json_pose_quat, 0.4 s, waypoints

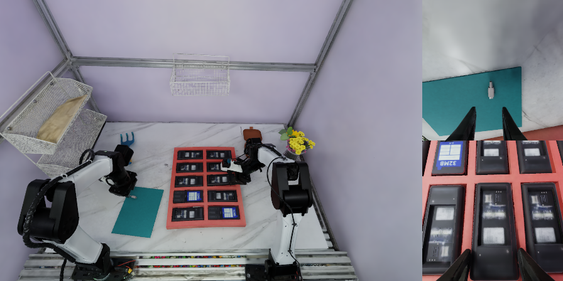R 375 -156 52, -4 61 -79, 100 6 -1, 55. L 277 286 60, -1 0 -100, 97 -23 -1, 31. Camera -98 -54 862, 65 0 -76, 3 -100 3
{"right": {"position": [0.375, -0.156, 0.052], "rotation": [0.238, -0.649, -0.688, -0.220], "gripper": 0.055}, "left": {"position": [0.277, 0.286, 0.060], "rotation": [0.003, -0.786, -0.619, 0.001], "gripper": 0.031}}

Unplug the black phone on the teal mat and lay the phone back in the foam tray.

{"right": {"position": [0.375, -0.156, 0.042], "rotation": [0.260, -0.638, -0.683, -0.244], "gripper": 0.040}, "left": {"position": [0.277, 0.286, 0.059], "rotation": [0.004, -0.784, -0.621, 0.004], "gripper": 0.032}}
